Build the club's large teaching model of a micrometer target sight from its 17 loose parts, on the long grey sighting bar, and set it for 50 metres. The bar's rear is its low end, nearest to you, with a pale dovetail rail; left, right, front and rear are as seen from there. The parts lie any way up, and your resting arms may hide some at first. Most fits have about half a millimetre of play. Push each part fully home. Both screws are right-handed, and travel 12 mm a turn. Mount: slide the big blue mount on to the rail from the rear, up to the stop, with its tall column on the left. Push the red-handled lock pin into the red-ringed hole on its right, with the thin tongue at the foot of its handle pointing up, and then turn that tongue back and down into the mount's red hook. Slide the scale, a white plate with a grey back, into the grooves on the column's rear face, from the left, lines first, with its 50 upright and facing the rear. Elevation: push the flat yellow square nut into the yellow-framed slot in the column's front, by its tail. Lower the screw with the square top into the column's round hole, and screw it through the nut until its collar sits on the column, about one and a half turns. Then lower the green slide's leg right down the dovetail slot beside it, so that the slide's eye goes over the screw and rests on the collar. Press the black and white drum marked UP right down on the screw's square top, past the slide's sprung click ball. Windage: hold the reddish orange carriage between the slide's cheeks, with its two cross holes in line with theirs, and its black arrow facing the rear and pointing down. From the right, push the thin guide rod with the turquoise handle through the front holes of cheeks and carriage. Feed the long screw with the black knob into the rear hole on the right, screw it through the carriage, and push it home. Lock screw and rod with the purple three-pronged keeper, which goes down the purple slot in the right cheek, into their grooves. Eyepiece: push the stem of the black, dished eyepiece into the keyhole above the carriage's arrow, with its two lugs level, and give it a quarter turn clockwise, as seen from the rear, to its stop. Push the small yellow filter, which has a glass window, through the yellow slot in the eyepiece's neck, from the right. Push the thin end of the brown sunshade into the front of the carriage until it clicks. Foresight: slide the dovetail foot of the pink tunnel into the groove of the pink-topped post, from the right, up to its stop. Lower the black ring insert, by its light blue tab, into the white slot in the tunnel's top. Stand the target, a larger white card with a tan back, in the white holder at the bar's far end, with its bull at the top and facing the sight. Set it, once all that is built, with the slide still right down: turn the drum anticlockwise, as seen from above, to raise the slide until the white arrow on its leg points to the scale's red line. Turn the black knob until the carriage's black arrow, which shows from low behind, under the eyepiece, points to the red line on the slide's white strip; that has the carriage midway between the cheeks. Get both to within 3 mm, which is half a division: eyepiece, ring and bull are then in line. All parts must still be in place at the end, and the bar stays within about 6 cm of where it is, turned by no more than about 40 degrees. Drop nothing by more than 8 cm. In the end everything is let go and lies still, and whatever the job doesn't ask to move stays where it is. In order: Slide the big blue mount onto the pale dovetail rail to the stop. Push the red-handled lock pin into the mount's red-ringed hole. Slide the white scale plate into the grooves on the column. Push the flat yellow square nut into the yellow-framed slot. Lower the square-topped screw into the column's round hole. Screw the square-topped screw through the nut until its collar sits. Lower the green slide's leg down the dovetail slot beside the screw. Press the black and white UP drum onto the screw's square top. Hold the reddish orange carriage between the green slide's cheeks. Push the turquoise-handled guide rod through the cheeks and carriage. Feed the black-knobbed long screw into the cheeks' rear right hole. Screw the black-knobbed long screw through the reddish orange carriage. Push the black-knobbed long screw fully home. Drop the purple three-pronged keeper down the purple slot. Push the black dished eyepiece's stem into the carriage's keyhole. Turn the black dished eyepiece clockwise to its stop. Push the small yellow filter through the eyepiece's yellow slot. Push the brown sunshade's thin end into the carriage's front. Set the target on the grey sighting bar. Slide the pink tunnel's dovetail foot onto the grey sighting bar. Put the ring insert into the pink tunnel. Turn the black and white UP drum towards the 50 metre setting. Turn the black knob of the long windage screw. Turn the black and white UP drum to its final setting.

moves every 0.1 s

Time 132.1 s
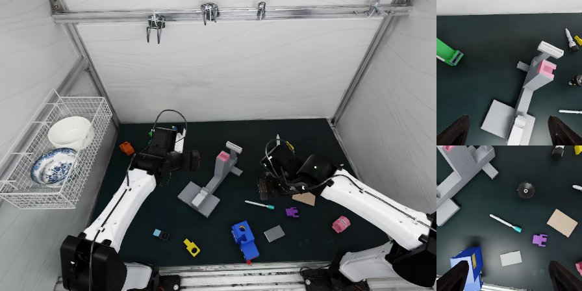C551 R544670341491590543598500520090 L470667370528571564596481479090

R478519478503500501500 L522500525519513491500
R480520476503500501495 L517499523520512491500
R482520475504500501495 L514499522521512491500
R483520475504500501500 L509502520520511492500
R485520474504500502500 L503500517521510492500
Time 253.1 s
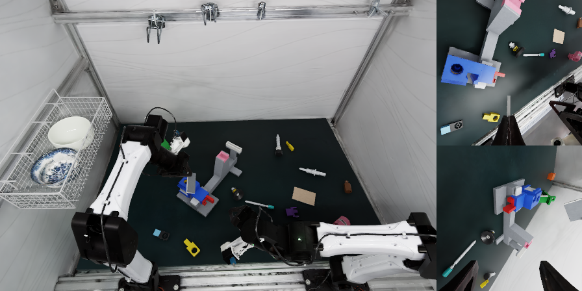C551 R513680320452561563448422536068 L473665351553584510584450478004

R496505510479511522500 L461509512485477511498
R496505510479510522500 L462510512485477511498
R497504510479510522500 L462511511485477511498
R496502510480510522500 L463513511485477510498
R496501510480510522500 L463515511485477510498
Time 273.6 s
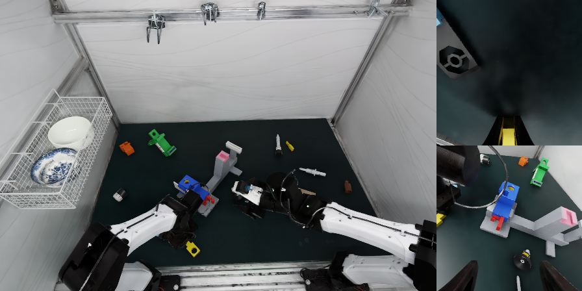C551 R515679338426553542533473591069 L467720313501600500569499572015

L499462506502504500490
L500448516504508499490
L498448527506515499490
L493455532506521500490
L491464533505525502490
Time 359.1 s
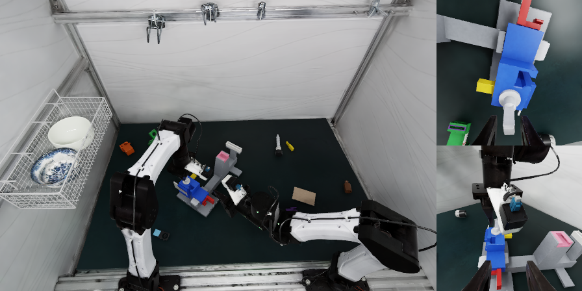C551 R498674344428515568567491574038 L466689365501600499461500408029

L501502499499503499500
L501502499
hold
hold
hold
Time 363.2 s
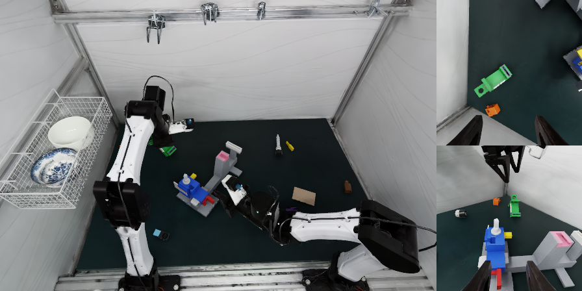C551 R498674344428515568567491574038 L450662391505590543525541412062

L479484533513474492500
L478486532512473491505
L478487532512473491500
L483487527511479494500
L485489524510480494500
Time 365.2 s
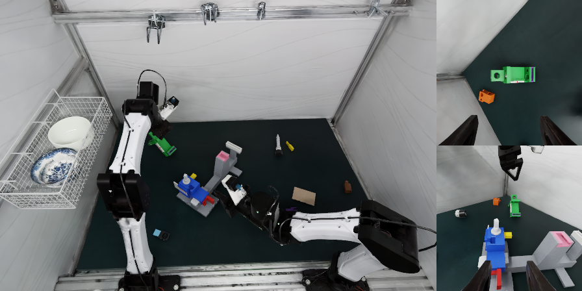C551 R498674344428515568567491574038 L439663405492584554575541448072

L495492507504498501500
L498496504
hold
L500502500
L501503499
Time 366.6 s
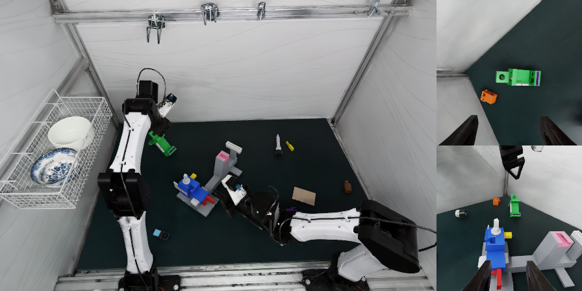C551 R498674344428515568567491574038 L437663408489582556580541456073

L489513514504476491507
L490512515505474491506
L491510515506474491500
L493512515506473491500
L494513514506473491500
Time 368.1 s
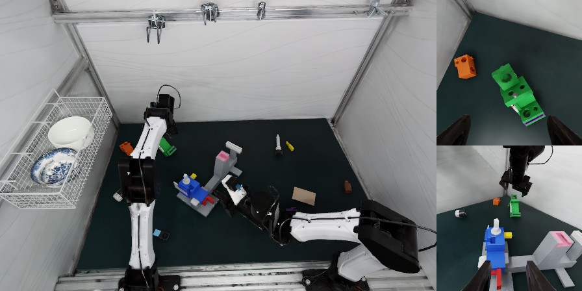C551 R498674344428515568567491574038 L431687418462580546588516546088

L500515504508479498500
L500512503508480499500
L501513502508481500500
L501515502507482500500
L501515502508483500500
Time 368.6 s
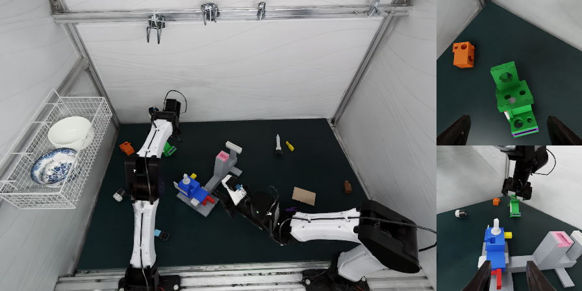C551 R498674344428515568567491574038 L432693419454578543575509565088

L501515502508483501500
L500514502508483501500
L500516501507485502500
L499514500505487502500
L498509501505490502500
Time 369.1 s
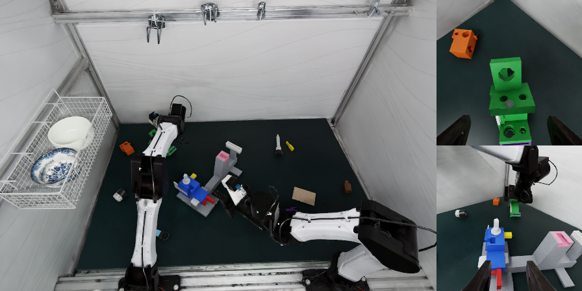C551 R498674344428515568567491574038 L433700420448575541563502578088

L496507501504492503500
L496506502503493503500
L496507502502494503500
L496507501502495503500
L496504499501497503500
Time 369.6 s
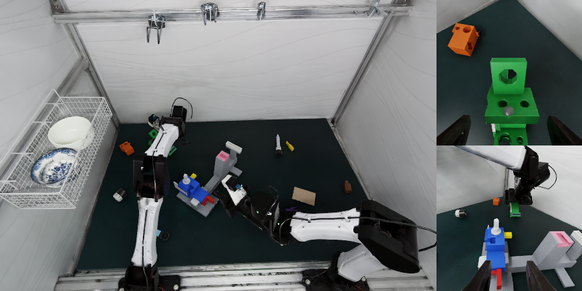C551 R498674344428515568567491574038 L432702422445573540557498582088

L497501499500498503500
L497502497499498503500
L497502496498499503500
L497502496498499504500
L498502496498499504500
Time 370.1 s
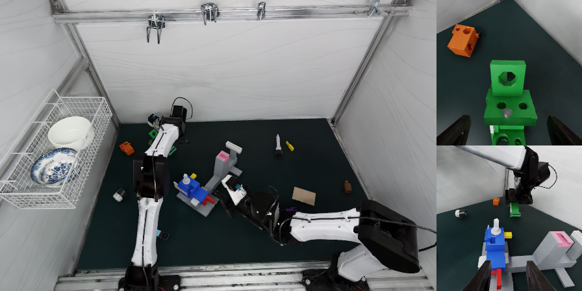C551 R498674344428515568567491574038 L431702422444572541556497583088

L498502496498499503500
L499503496498500502500
L500503497
L501503497
L501502498
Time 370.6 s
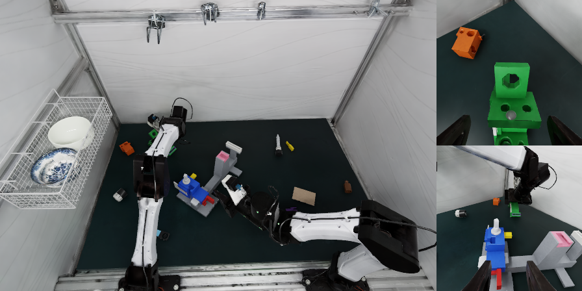C551 R498674344428515568567491574038 L431702421442572540556499583088

L501502498
hold
hold
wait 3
L496505504
L493509507
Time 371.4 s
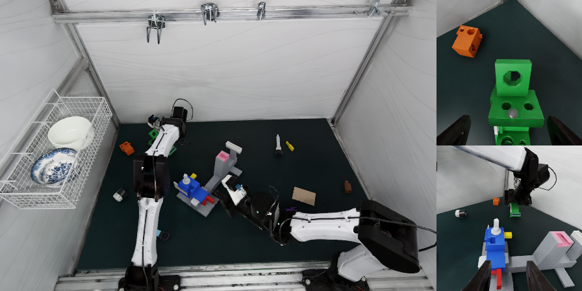C551 R498674344428515568567491574038 L431703421442572539556500583088

L492512509501501500500
L493514511
L492511511
L490510510
L490509510
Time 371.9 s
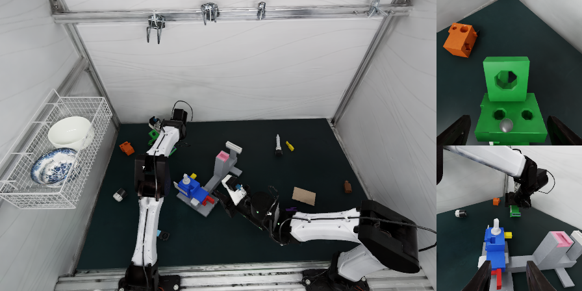C551 R498674344428515568567491574038 L430707423442571539557501582088

L491508509
L492508509
L493506509
L493503510503500498500
L494501509503500498500
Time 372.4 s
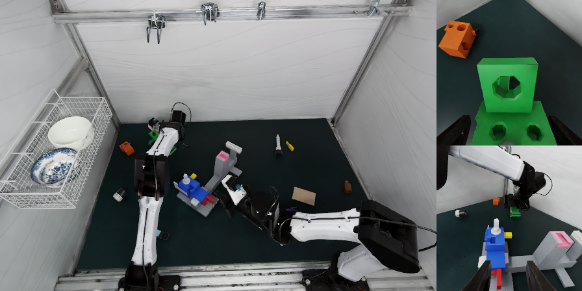C551 R498674344428515568567491574038 L428710423442572539557502582088

L495500508503500498500
L496499508503500498500
L497498508503500498500
L497498507503500498500
L497498507503500498500
L497497507503500498500
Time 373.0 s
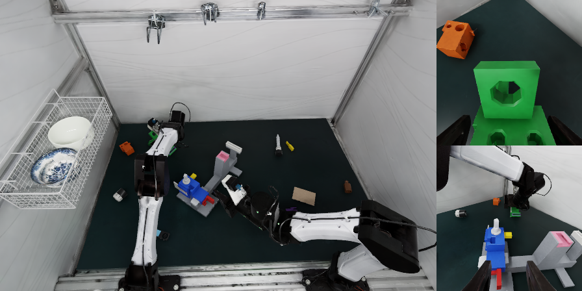C551 R498674344428515568567491574038 L427710424442572539557501582088

L498498505
L499499503
hold
hold
hold
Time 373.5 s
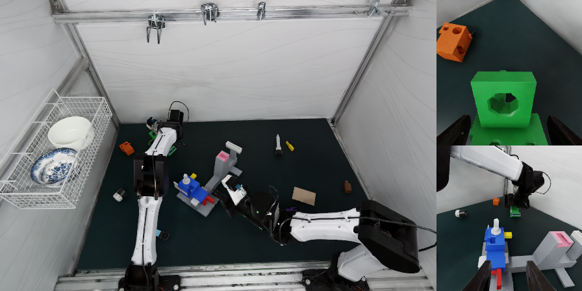C551 R498674344428515568567491574038 L427710426443571541557499582088

hold
L501500499500500500460
L501500499499500500460
L500500499499500500469
L501500499499500500487
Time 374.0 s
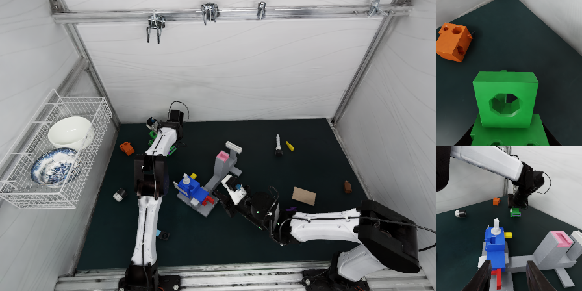C551 R498674344428515568567491574038 L427710426443571541557499582051

L501500499499500500488
L500500499499500500488
hold
hold
hold
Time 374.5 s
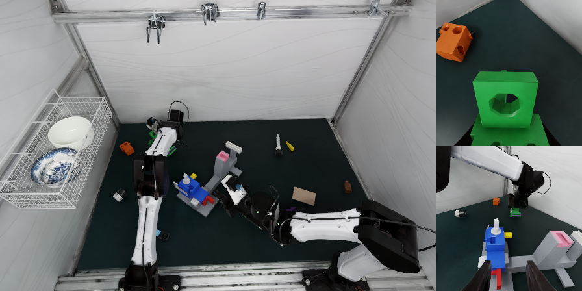C551 R498674344428515568567491574038 L427710425443572540557499582051

hold
R503500498501501498507 L503489499
R505500495502501496507 L506478498501501500490
R508500494503502495512 L507464495501502499490
R510500493504502494509 L506452492503502498490
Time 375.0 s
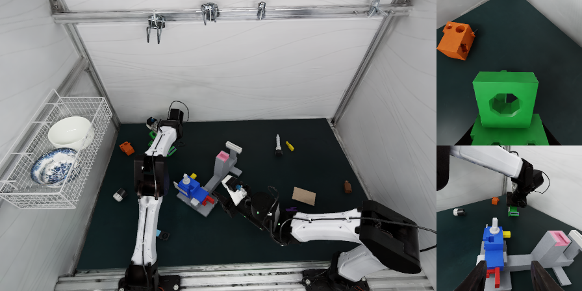C551 R499674344429516569568488573051 L427709424444574537558502582051

R509500493503502494505 L506445493505502497490
R509501493503502493508 L507434489507503494490
R510502492503502493508 L507424485509504490490
R510502492503502493505 L506425484509504489490
R511502490504502492509 L508431478508505487490
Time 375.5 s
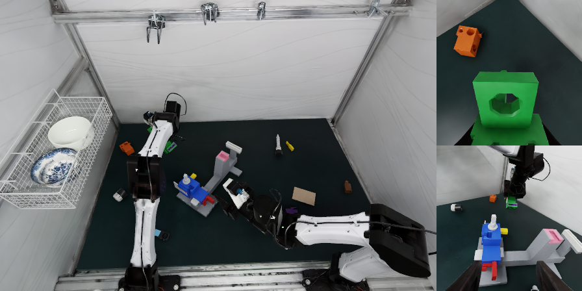C551 R501673342431517570568482571063 L431694419453579540561496579051

R512502488504503492508 L511442473507506485490
R512502489504502492500 L509459474504506487490
R515502487504502491512 L512461473505506484490
R518502485505503490512 L516460474506506482490
R515503486504502491506 L515465478506505485490
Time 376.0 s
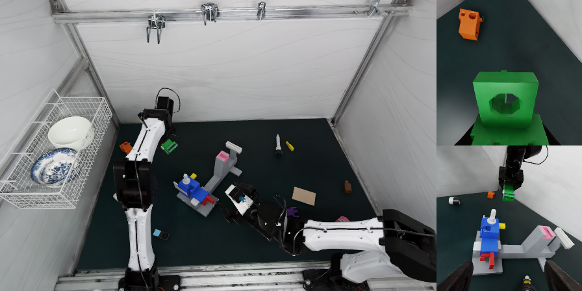C551 R505672337433518572567473569079 L436685408471586542564485575051

R514503487504502492500 L520463478507505484490
R514505489504503492500 L524464475508505482490
R513506490503502493500 L522469476507504484490
R510504493502502494500 L526469476507503483490
R508503498501502496500 L531469477507503482490
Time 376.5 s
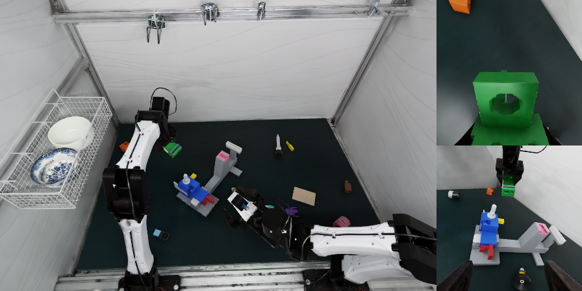C551 R508673334435519573566467568080 L443680398490590543564473572051

R505503499501502497500 L533473475506504482490
R504503498 L536474473505504481490
R504502498 L540476472505504481490
R503502498 L543477471504504481490
R503502498 L532478480505503485490
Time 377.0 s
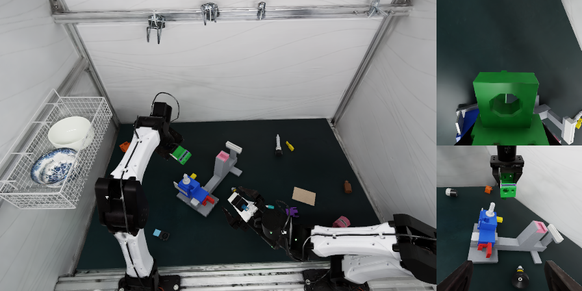C551 R509673334436520574566466567080 L455678387509591540561463570051

R502501499 L532479481505502486490
L534482479504502487490
L538484474502502487490
L543484472502503487490
L542484472502502488490
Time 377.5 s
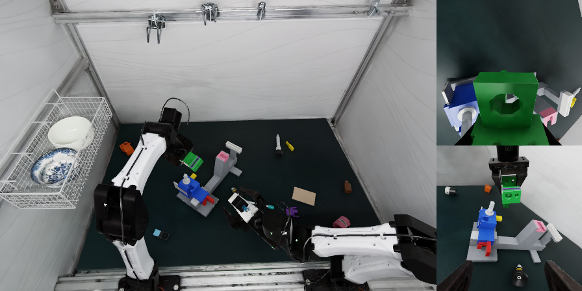C551 R509673333436520574566465566080 L468679378521591535559459570051

L535486475502501490490
L534487476501501491490
L533488475501501493490
L530489476501501494490
L530489473501501495490
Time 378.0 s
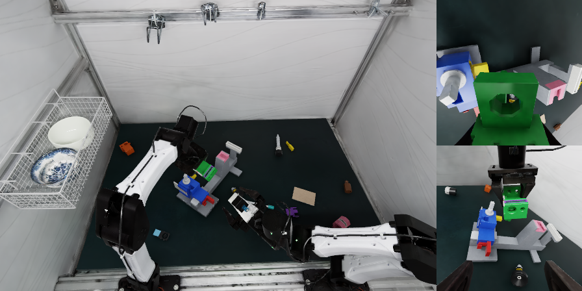C551 R509673333436520574566465566080 L482680369526592529560460570051

L529490472501501497490
L525490473
L520490476502500499490
L513490480502499500490
L510490482
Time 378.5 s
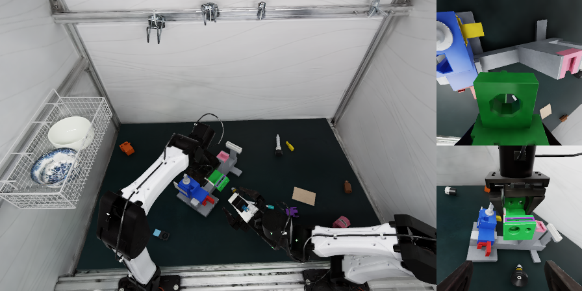C551 R509673333436520574566465566080 L492681360527593525563463569051

L510490480503499500490
L510490479503500501490
L506489485503499500490
L504489486503499500490
L502489487503499499490
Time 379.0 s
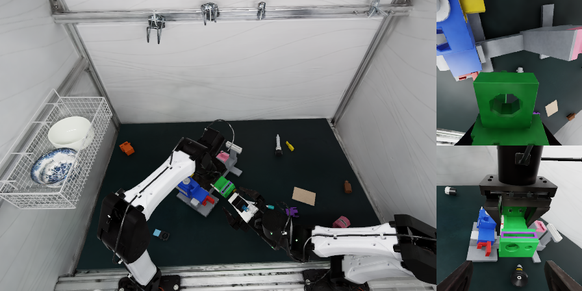C551 R509673333436520574566465566080 L496681354524594523565466568051

L502489486503499499490
L502489488503499499490
L501489489503499498490
L500489489503499498490
L500489488503500498490
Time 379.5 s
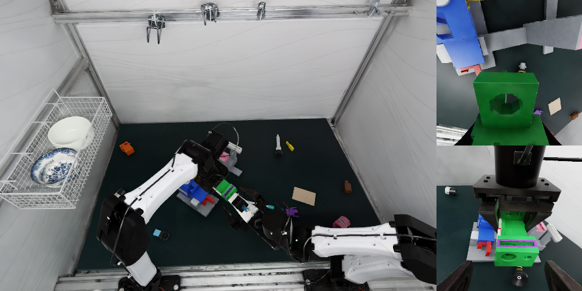C551 R509673333436520574566465566080 L498681351523595522566468568051

L501489487503500498490
L500489488503500497490
L499490491503499497490
L498490494503499497490
L499490496504499497490
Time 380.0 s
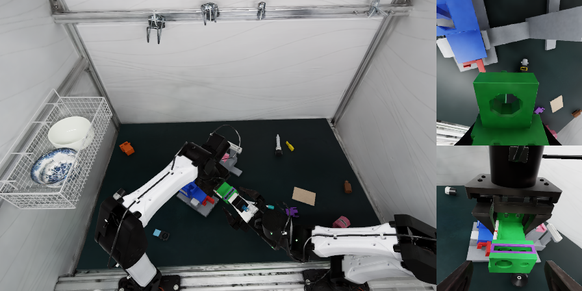C551 R509673333436520574566465566080 L499681349523595522567468567051

L499490496504499497490
L499490496504499497490
L500489498504499497490
L501493501503499498490
L501498502
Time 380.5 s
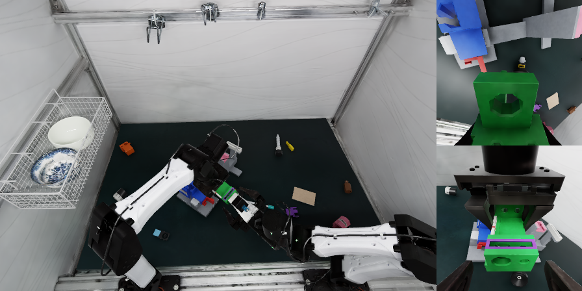C551 R509673333436520574566465566080 L498678347526593525565464567051

L501502502
L501502501
L501502501
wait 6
R496502507
R492503512
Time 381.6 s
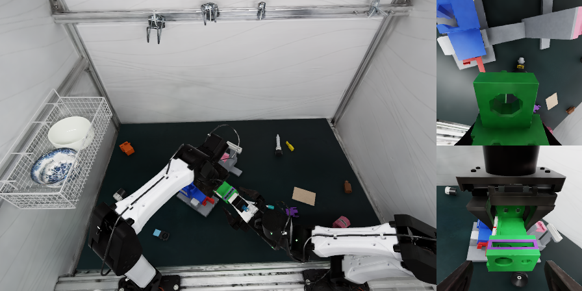C551 R509674333436520574566465566080 L498678348526593526565464567051

R491504514
R489501516
R488494515
R487490514501499503500
R488491512501499503500
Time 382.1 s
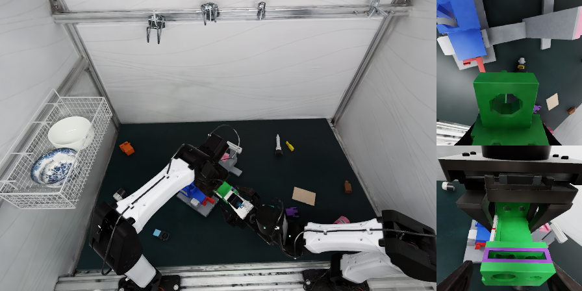C551 R507677337437523574565464567080 L498678348525593525565464567051

R489492510
R490494510
R490495512
R491494512
R492493510
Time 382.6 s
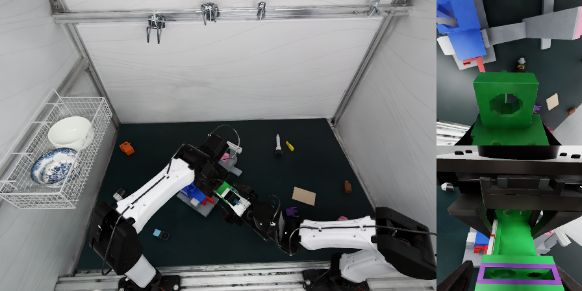C551 R505677339436523573565464567080 L498678348525593525565464567051

R493492507501501503500
R494492507501501503500
R495493507
R495494506
R495494506
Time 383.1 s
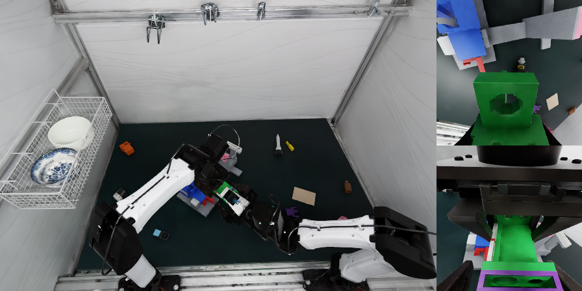C551 R504677340436522573565465567080 L498678348525593525565464567051

R497494506
R499496504
R500498502
hold
hold
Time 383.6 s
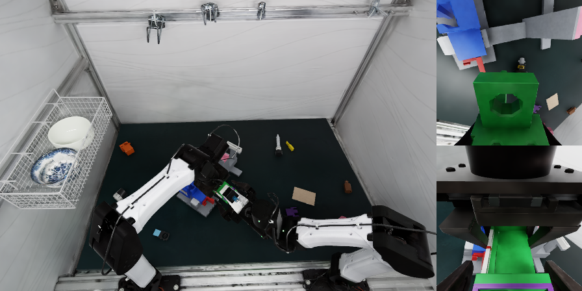C551 R503675341436521574566465567080 L498678348525593525565464567051

hold
R500500500500500500460
R500500500500500500460
R500500500500500500477
R500500500500499500487
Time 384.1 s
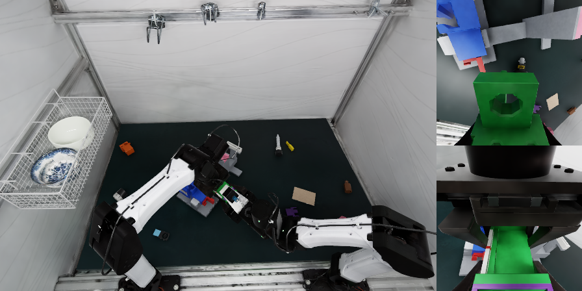C551 R503675341436521574566465567051 L498678348525593525565464567051

R500500500500499500487
R500500500500500500487
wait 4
L500499500500500500532
L500499500500500500532
L500500500500500500521
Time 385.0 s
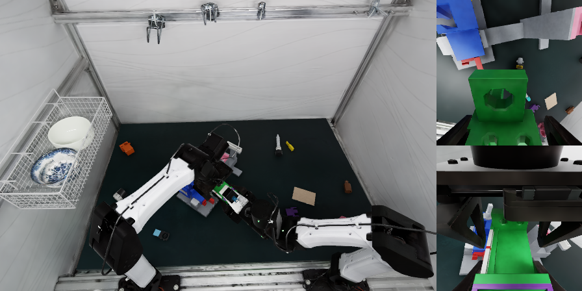C551 R503676341436521574566465567051 L499678348526593526565463567081

L499503499
R500498500 L498503498
R500498500 L498503498
R500498500 L497499497
R500498500 L495495495
R505498493 L492487494
R510498487 L490479493
R518500488499501501490 L489470492
R524502491499503502490 L488466490
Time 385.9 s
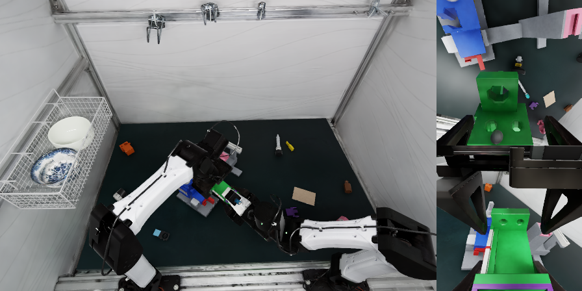C551 R506676339436521574565465567051 L498673347526593526565464567082

R527503496498505503490 L487468488
R528506498498507503490 L486471488501501500500
R533506499497508504490 L486474489502501501500
R538506499497509506490 L485475490503502501500
R545507500496511508490 L487475492504502501500
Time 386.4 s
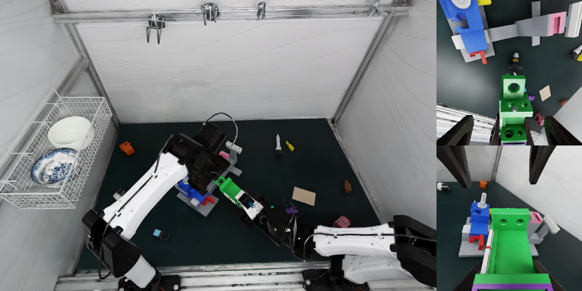C551 R516678337439521576570469564051 L496663345527592527565462565082

R549510502495513509490 L487477494504502501500
R547511503495513509490 L487479495504501501500
R547514503494513510490 L487480495504501501500
R547517504493512510490 L486480495505501502500
R546519504492512511490 L486480495505501501500
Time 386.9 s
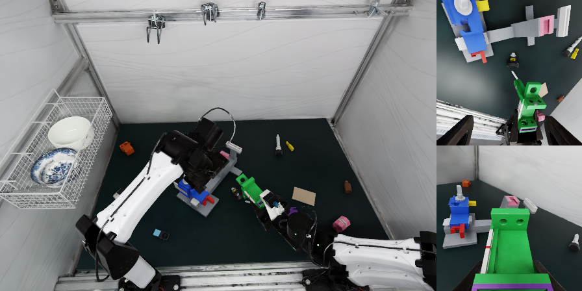C551 R534681339448519583581481555051 L494657344527591530566460563082

R536517509490509512490 L486477495506502502500
R525516512488504514490 L485476495507502502500
R501507517488497512490 L485475495507502502500
R481500518489490510490 L484476494507502502500
R470494513492487508490 L485480494506502502500
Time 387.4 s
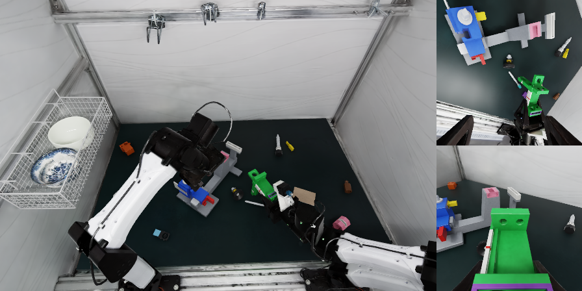C551 R542685346452523585587496550051 L492650343527590535568456559082

R462483514496486508490 L485481495506502502500
R460478514498486508490 L485481495506502503500
R463477515499487507490 L486482495506502503500
R462478516500487507490 L482475494509502503500
R461479516501487506490 L478470491512503504500
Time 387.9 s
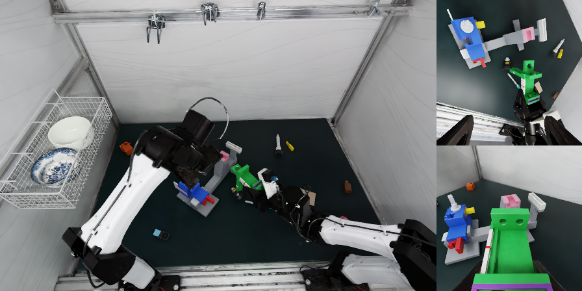C551 R527682353439528574578504563051 L489644342527587540570454554082

R469484511501490505490 L480473492510503504500
R472484508502491504490 L476469490513504505500
R475484506503492504490 L472468489515505507500
R478485507503493504490 L474472490514505508500
R476486506503493503490 L469470490517505510500
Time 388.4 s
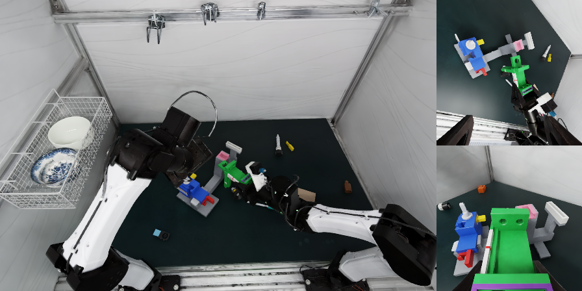C551 R518681356432528568572506569051 L483633339526582551574449544082

R475486504503492503490 L465470490519505513500
R473486505504492502490 L462476492520505516500
R474487505504493502490 L461478494521505518500
R473488503503493502490 L464490499520504521500
R472488501503493502490 L468500505519503523500
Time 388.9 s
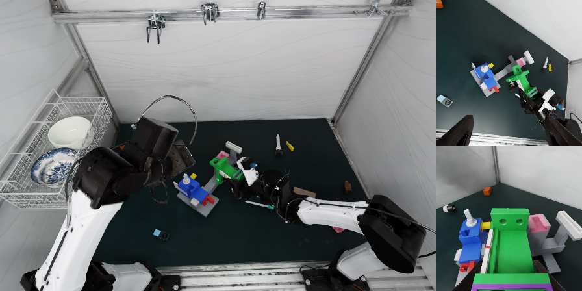C551 R509679360428527564567506574051 L469626335515572568585456528082

R471488500504492502490 L473515512517503524500
R471490499503492501490 L477522516516502525500
R474492497503493501490 L480526516515501522500
R476491496503494501490 L483526517514501520500
R479492495503495501490 L486524515514500517500
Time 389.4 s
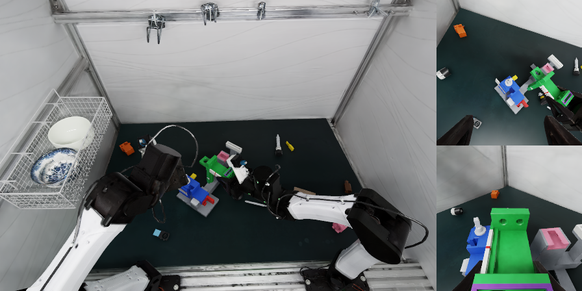C551 R502678360424526560563505578051 L461639336499568574595479521082

R479492495502495501490 L487524513512500515500
R479493495502496500490 L487526511512499514500
R480493495502496500490 L487524510511499513500
R479494494502496500490 L487518507510499511500
R478496493502497499490 L487510506510499510500
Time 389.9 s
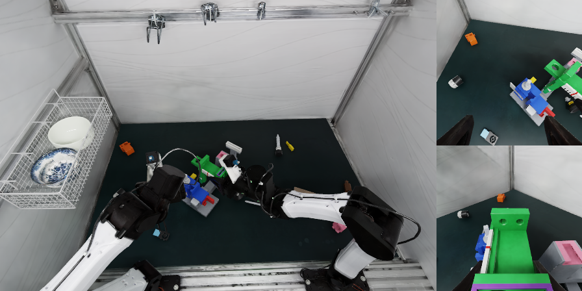C551 R494675359421524557559504581051 L456655338487561578598497519082

R477496491502498499490 L490500506509499507500
R477495489502498499490 L493496505507499504500
R485496493 L496493505506499502500
R488496494 L497495504504499502500
R490497495 L497497502503499502500
